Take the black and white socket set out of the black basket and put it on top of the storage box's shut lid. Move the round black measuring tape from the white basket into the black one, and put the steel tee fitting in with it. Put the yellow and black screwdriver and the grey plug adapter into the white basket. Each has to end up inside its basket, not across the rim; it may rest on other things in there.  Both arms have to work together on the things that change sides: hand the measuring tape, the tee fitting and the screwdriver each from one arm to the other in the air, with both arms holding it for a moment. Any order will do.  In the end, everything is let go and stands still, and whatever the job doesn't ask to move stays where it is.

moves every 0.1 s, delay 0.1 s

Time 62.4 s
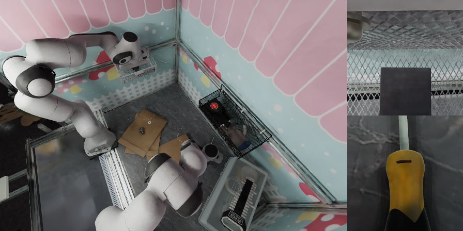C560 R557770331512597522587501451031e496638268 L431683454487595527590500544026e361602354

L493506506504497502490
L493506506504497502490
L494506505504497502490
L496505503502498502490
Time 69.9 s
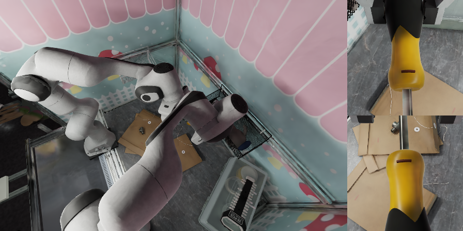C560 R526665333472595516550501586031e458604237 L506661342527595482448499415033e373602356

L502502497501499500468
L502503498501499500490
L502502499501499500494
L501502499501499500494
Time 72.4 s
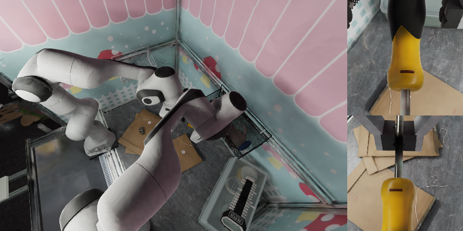C560 R525663334472595516550500587065e458604237 L507663340527595483448499414006e374602355

R504506496 L498493504
R501505498 L498494503
R500504500 L497495501
R499503501 L497497500
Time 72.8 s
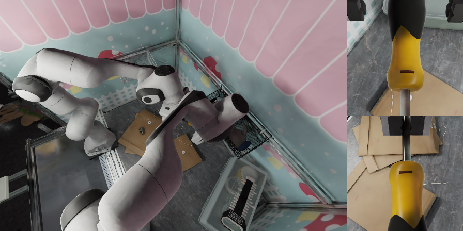C560 R526664332471595516551501586065e459604237 L507662341528595483449500414006e374602355

R501496501 L497499499
R503490500 L498500499
R509472497 L498501499
R514454494 L499501499
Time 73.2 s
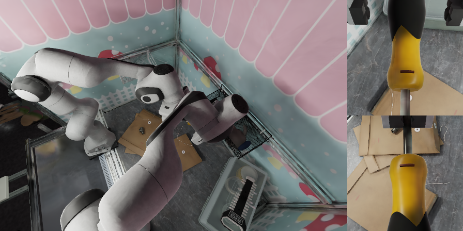C560 R526664332471595516551501586065e459604236 L507661341528595483449500414006e373602356

R512452491502511503500
R508458489503522507500
R494486485505533512500 L494498508500499500494
R480508480505539515500 L487496516501497501494
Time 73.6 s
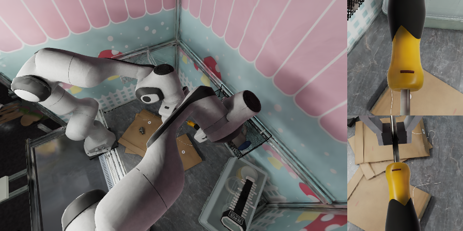C560 R530652331469592524565502576065e457603234 L507661341527595483449499414006e372602356

R471526474506541515500 L472491535503494502494
R466535469506542515500 L459487552504491502494
R468531469506536512500 L447485565506487503494
R472523471505530509500 L439485571506484503494
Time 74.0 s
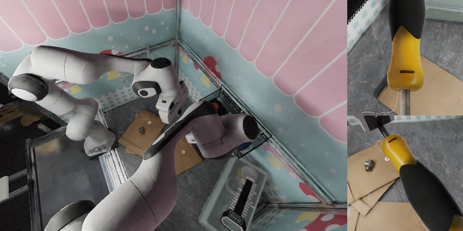C560 R524661326467585542589513545065e450602228 L499658353525596488454501411006e366602356

R480511479503519504500 L436488572507482504494
R487502486502511501500 L436491571507481504494
R492496492502505500500 L438493570508479504494
R495495496502503499500 L440494569509478505494
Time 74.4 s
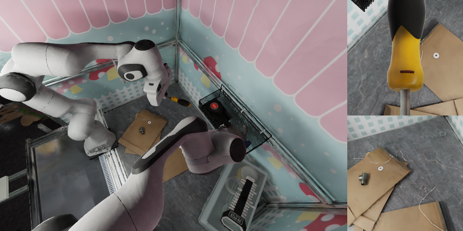C560 R520665322469582548594517531065e443602222 L481652376521598500470506405006e352604356

R497495497 L441493568510477505494
R497496496 L442491567510476506494
R497496496 L443487567511475506494
R497497497 L443483566511475506494
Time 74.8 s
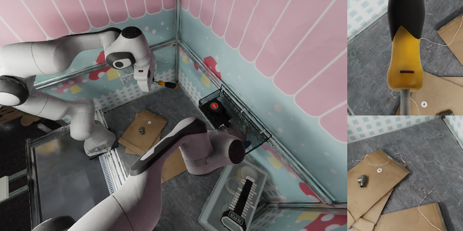C560 R520665322470582549594516530065e442602221 L464649398512598514493515401006e344606351

R498498498 L444480566511475506494
L446476566512474506494
L447476567513473507494
L448478568514472508494
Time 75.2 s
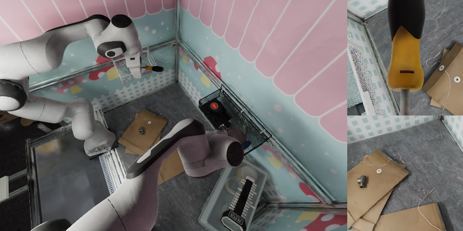C560 R519664321471582550594515529065e440602220 L448644417501597526513525404006e341608347

L455500561515471509494
L462522555515471509494
L478542540511479507494
L491556528507487505494
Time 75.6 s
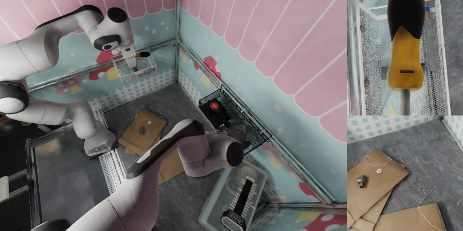C560 R519664321471582550594515529065e440602220 L430643436482591538539542418006e344607343

L500559519504494503494
L501556515502498502494
L500551514
L499548514
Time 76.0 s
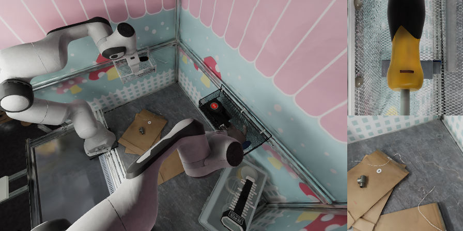C560 R519664321471582550594515529065e440602220 L429659440477589539541545421006e347606344

L499539512
L500531510
L501524508
L502520508
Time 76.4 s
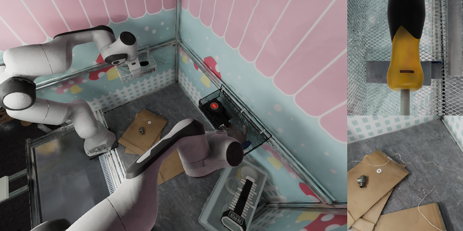C560 R519664321471582550594515529065e440602220 L428668442477589539541545421006e348606345

L502519508
L502519508
L503516508
L503513507
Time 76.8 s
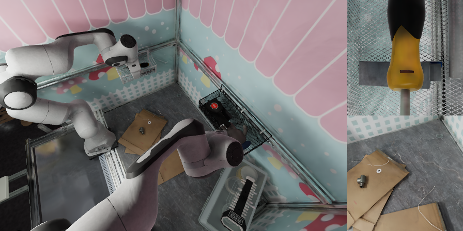C560 R519664321471582550594515529065e440602220 L427671443478589539541545421006e348605345

L503510506
L503508506
L503508506
R500498501 L503508506
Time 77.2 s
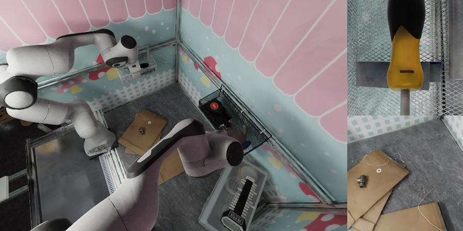C560 R519664321471582550594515529065e441602221 L427672443478589539541545421006e349605345

L503507505
L502505503
L502502502
hold
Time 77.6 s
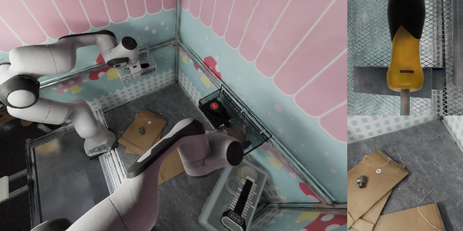C560 R520664321472582550594515529065e441602221 L428674444478589540541546421006e350605346

L501498499
L501497499
L500497499
L500498500
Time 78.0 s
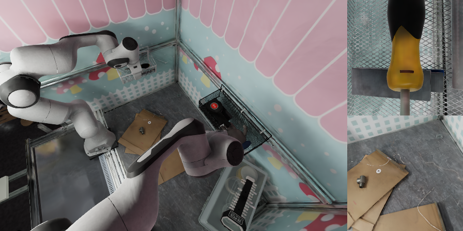C560 R520664321471582550594515529065e441602221 L428674444478589540541546421006e351605346

L499498500
L499498500
L500498500
L500498500
L500498500
L500498500500500500522
L500498499500500500522
L499499499500500500520
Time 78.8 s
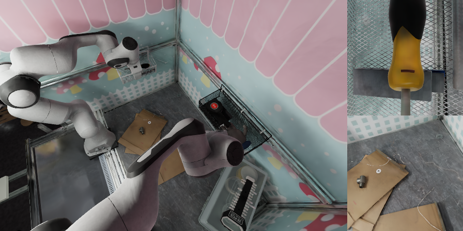C560 R520664321471582550594515529065e441602221 L428674445478589540541546421027e351605346

hold
L499501498
L499501498
L499501498
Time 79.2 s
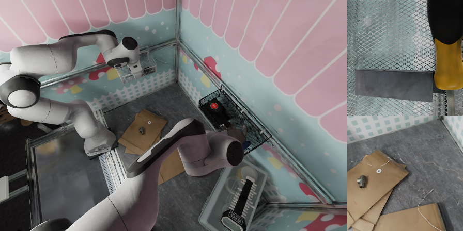C560 R519664321471582550594515530065e441602221 L428674445478589540541546422028e351605346

L499501498
L499501498
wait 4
L501489497
L502478494
L505459491
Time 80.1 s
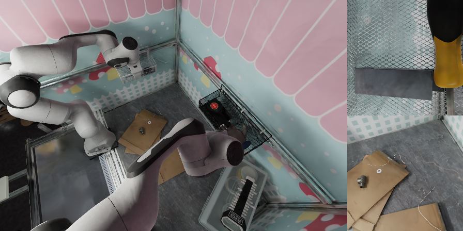C560 R519664321471582550594515530065e441602221 L428673444477588541541547422028e350605345

L508445488
L516438478501494496500
L523437468502488493500
L532469453504480489500
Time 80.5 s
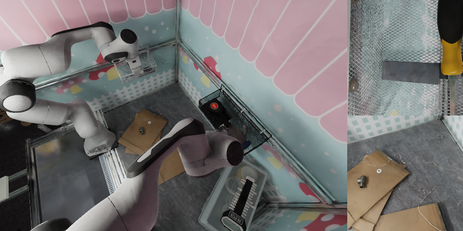C560 R519664321471582550594515530065e441602221 L430656439475587543546550426028e348606342

L539502443505474487500
L540537440504474487510
L537557442503475488510
L531570447502477488531
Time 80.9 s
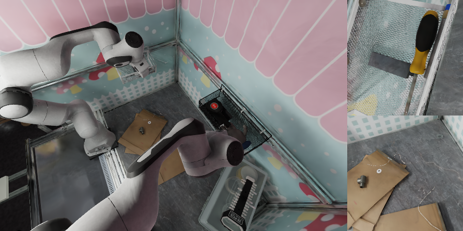C560 R519664321471582550594515530065e441602221 L440658422474586544569549446036e349606339

L530575451502478487525
L528578454502480487516
L527579454501480487500
L525580454501481488500
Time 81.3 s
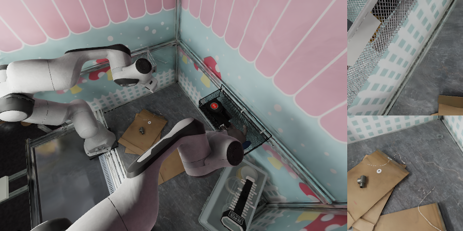C560 R519664321471582550594515530065e441602221 L447678408475586545584542466062e353606337

L524580454500481488500
L521581453500481488500
L519582453499481487500
L515583452498481487500
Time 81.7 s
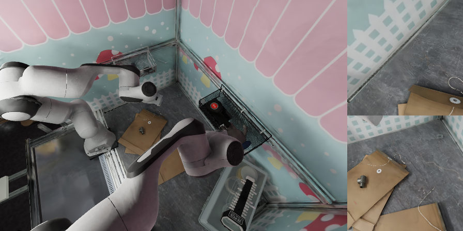C560 R519664321471582550594515530065e441602221 L451700395477586546593533485062e360604339

L511583451498480487500
L505582449498480487500
L501580449498480487500
L495577449498481487500
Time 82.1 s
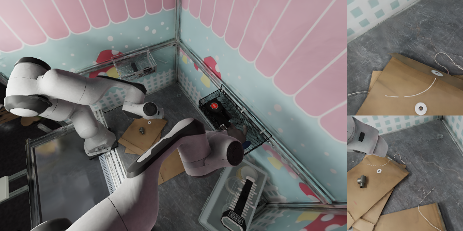C560 R519664321471582550594515530065e441602221 L452720382481588544598521502062e370603342

L490575448498481487500
L483569447497481487500
L477564444496482488500
L478551451495485491500
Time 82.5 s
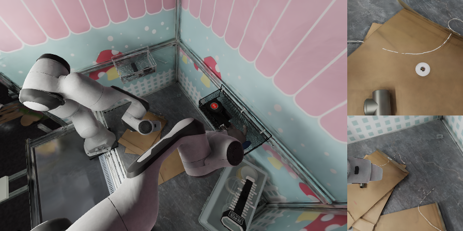C560 R519664321471582550594515530065e441602221 L446742365486589544597504522062e383603349

L481540458495487493500
L491525473495492496500
L498515483495495498500
L502509489495497499500
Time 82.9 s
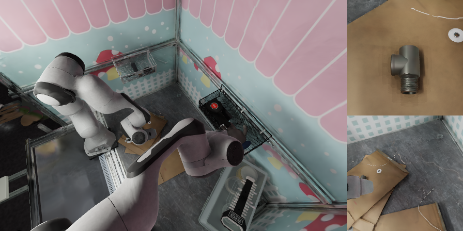C560 R519664321471582550594515530065e441602221 L440751357487590542595499531062e391604353

L505506492496498499500
L505505493496499499500
L505505493496499499500
L504505494497499500500
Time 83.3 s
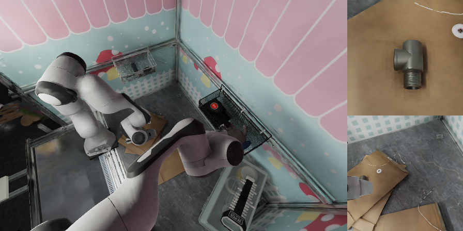C560 R519664321471582550594515530065e441602221 L441751356488591541595498532062e392605354

L503505496
L503504497
L503502498
L502501499
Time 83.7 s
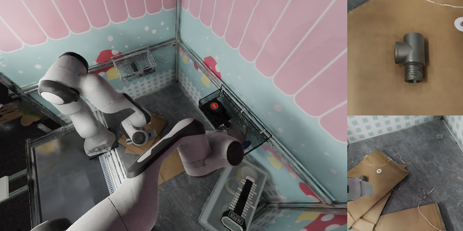C560 R519664321471582550594515530065e441602221 L441752355487591538595500533062e394605355

hold
hold
L500498501
L500498501
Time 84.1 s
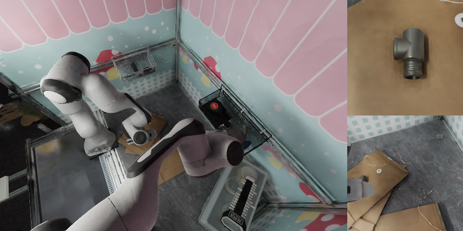C560 R519664321471582550594515530065e441602221 L441753355487592538595500532062e395606356

L500498501
L500498501
L500498501
L500498502
L500498502
L496501514
L493504526
L487510541
L481517551499500500500
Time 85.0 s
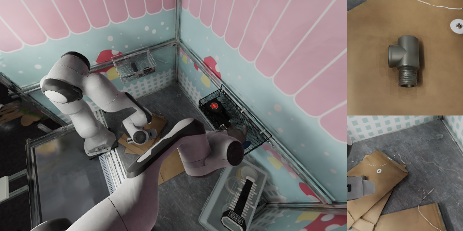C560 R519664321471582550594515530065e441602221 L442753360489590541595498531062e395606359

L479526542497499501500
L480534528495498502500
L485534511494498502500
L491531501493498502500
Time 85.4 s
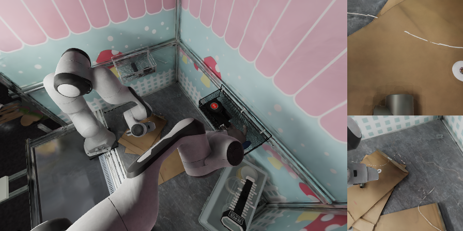C560 R519664321471582550594515530065e441602221 L436758374490589544595496530062e399608366

L498525497494499502500
L500520498495499501500
L501514499496499501500
L500510499497499501500
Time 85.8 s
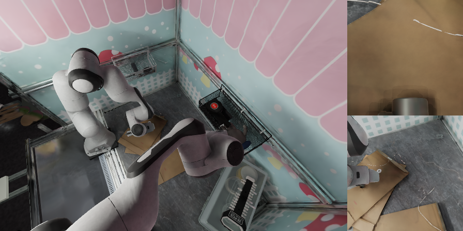C560 R519664321471582550594515530065e441602221 L436763374489590541595498531062e404611372

L499507498497499501500
L499506498
L499505498
L499505498
L499505498
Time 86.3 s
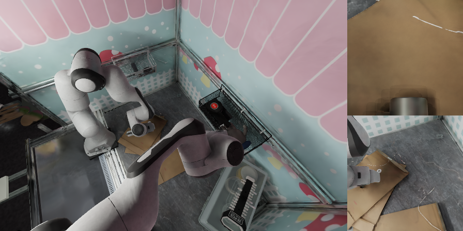C560 R519664321471582550594515530065e441602221 L436764374489591541595498531062e405612373

L499505498
L500503498
L501502497
L501500497
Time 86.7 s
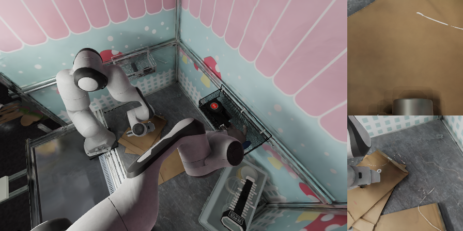C560 R519664321471582550594515530065e441602221 L435765374487591539595500532062e406613375

L501499498
L500498499
L500498500
L500498501
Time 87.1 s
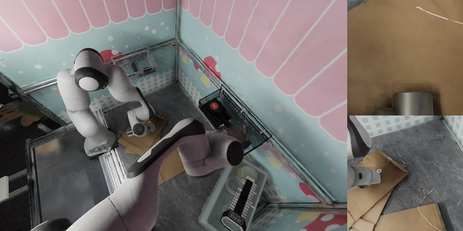C560 R519664321471582550594515530065e441602221 L436765374488592538595500532062e407613375

L500498501
L500498501
L500498501
L500498501
L500498501501500500460
L499498501500500500460
L500498501500500500460
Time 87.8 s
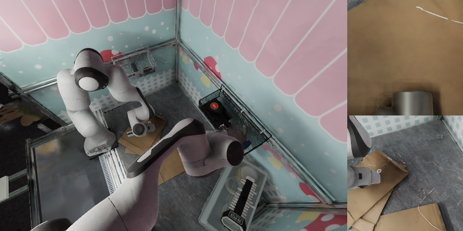C560 R519664321471582550594515530065e441602221 L436765374488592538595500532033e407613375

L500498501500500500468
L500498501501500500468
L500498501501500500468
L500498501
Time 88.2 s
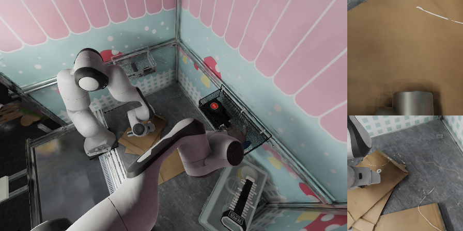C560 R519664321471582550594515530065e441602221 L436765374488592538595500532033e407613375

L500498501
L499498501
hold
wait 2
L498500499
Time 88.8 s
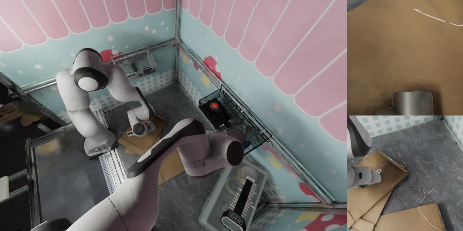C560 R519664321471582550594515530065e441602221 L436765374488591539595499532033e406613375

L498500499
L498500499
L498500499
L498500499
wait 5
R496506506505504503500 L503490500
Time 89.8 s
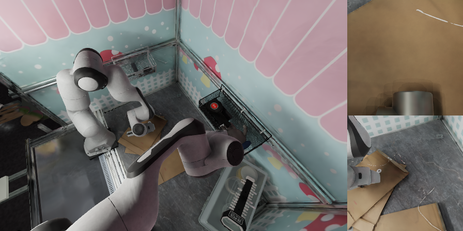C560 R519664321471582550594515530065e441602221 L435765374487591539595499532033e406612374

R491512513511508505500 L506480500
R485523522522515511505 L517462496
R482533525529521514505 L526446494
R482538521533524518511 L537433490497509498490
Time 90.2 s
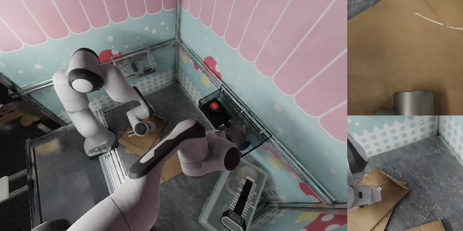C560 R517665327469571563595520524068e441602220 L438760372484591537594502535033e402610369

R484538515533525520509 L542425489494514496490
R485536513533524522505 L547424486489521496490
R486534515533523524500 L550425483486526495490
R488534517527519520500 L554428480481532496490e447496476
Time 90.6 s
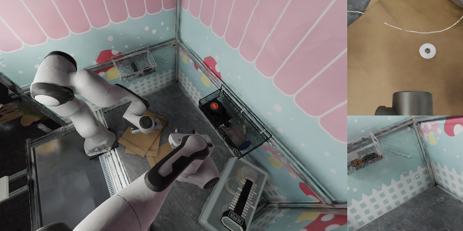C560 R510674335477529593591540510078e443602220 L452738366489595529598504521033e382603351

R490533518522514517500 L559432479478535496490
R496526513513508510500 L564437479475537496490
R502518507506505504500 L566444482473537495490
R505511502502504501500 L565451487472537494490
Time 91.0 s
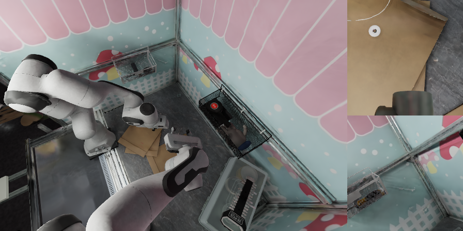C560 R506681340483509598585552510078e447602224 L468718358502600507599499484033e369602347

R506505500501503499500 L563457492472536493490
R505504500501503499500 L562461497472535491490
R504504501501503498500 L563465501472535490490
R503504501 L563468505472533487490
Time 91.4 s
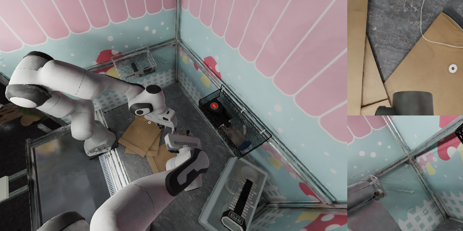C560 R507681340484508598585551509078e448602225 L482701353510596474585478452033e371602351

R502505500 L563469509472532485490
R500506500 L560472513473530483490
R500505500 L557473516474528482490
R500503500 L549481517478522484490
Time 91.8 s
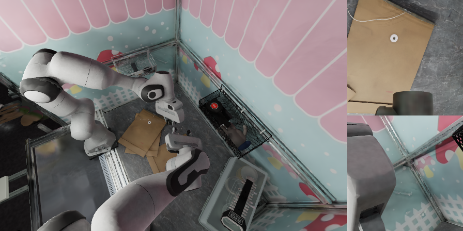C560 R508682340486508599586550509078e449602225 L495688351513581443560448439033e379602356

L542489518482517487490
L531500519490510492490
L523508519495505497490
L517511519
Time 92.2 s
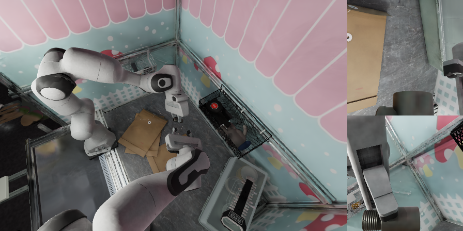C560 R508683340486508599586551508078e449602226 L502682351513570430544433441033e386603359

L513511519
L512511520
L511511520
L510511518
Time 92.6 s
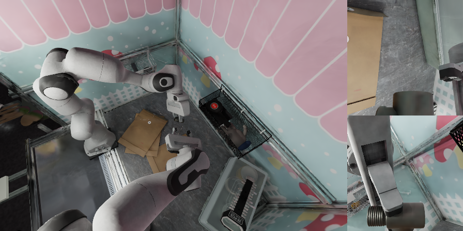C560 R508683340486508599586551508078e449602226 L503683352513570430544432441033e389604359

L508510513
L505508506
L502504501
L499500498
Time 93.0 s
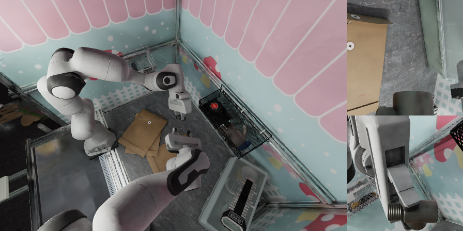C560 R508683340486508599586551508078e449602226 L506686356512569429545432442033e392605361

L497497498
L497497498
L496497498
L496498498
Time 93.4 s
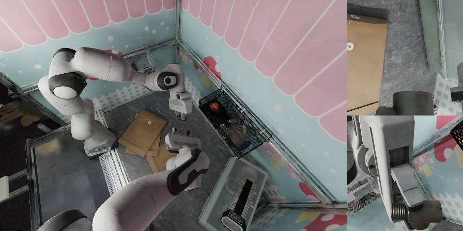C560 R508683340486508599586551508078e449602226 L506686356512569429544432441033e393605361

L496498498
L496498498
L496499499
L496500500
L496501500
L496502500
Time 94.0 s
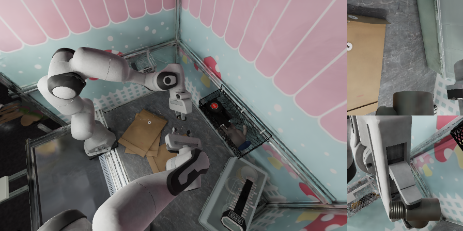C560 R508683340486508599586550508078e449602226 L506685356512569429544432441033e392605361

L497502500
L498502500
hold
hold
